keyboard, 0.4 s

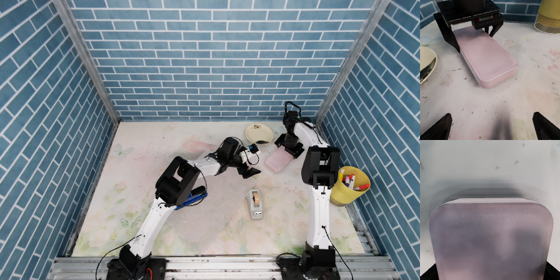R 396 872 648, 15 98 12, 67 -1 -74, 85. L 212 841 559, 88 44 19, 21 -1 -98, 93. Camera 887, 0 77 64, 100 0 0

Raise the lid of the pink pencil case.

R> r5 s14 e9 x7
